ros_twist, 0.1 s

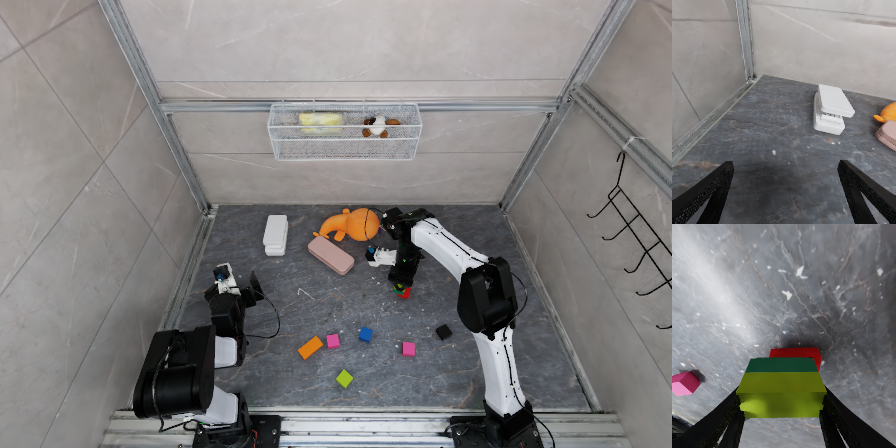R 379 -125 75, -7 -4 -100, 92 -38 -5, 63. L 362 362 101, 94 19 -27, 23 -97 10, 94. Camera -107 66 901, 65 1 -76, 1 -100 -1

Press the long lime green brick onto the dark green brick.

right_twist: {linear: {x: -0.003, y: -0.027, z: -0.041}, angular: {x: 0.01, y: 0.02, z: 0.06}}
right_gripper: {position: 0.023}
left_twist: {linear: {x: 0.000, y: 0.000, z: 0.000}, angular: {x: 0.00, y: 0.00, z: 0.00}}
left_gripper: {position: 0.094}
